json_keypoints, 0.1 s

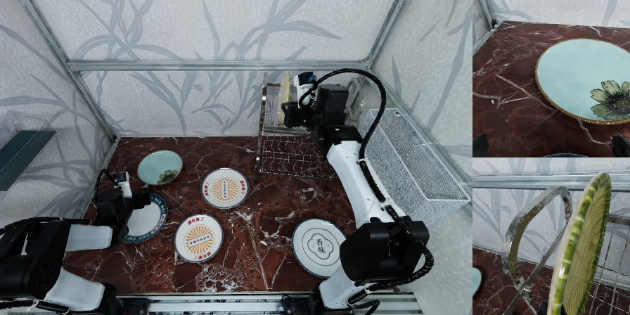R 512 -219 376, 86 41 -29, 39 -91 -15, 6. L 384 334 85, 90 14 -41, 15 -99 0, 94. Camera -49 -59 799, 64 0 -77, 0 -100 0
{"right": {"points": [408.6, -268.1, 411.7, 507.0, -206.7, 378.3, 517.0, -230.3, 374.5]}, "left": {"points": [275.9, 317.3, 133.2, 393.0, 277.2, 84.7, 375.9, 390.3, 84.5]}}

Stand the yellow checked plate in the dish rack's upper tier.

{"right": {"points": [408.6, -268.1, 412.0, 500.5, -191.3, 381.1, 523.6, -245.8, 372.4]}, "left": {"points": [276.0, 317.3, 133.3, 393.1, 277.1, 84.9, 375.9, 390.2, 84.7]}}
